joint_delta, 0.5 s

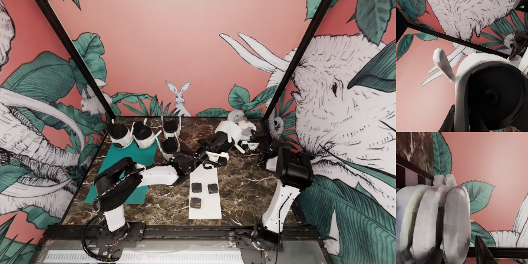R joints -15 125 54 70 -41 -90, 517 -337 113, 91 42 -2, 2 0 100, 35. L joints -52 109 58 63 -8 77, 348 -110 266, 69 -69 22, -4 -34 -94, 17. Camera -56 -34 795, 64 3 -77, 6 -100 1

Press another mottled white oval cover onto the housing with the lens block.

R500499495510501502499 L500500500500500500483
